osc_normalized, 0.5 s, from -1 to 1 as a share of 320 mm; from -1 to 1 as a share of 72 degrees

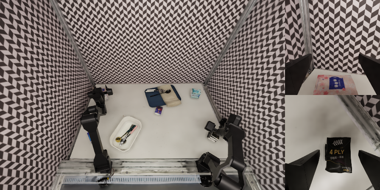R 184 -436 93, 34 -24 -91, -59 -81 0, 66. L 563 422 160, 98 21 7, 21 -98 0, 79. Camera -110 67 878, 63 0 -78, -1 -100 -1

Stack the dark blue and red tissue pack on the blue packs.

[-0.001, 0.000, 0.092, 0.000, 0.000, 0.000, -0.99, 0.000, 0.000, 0.000, 0.000, 0.000, 0.000, -0.84]
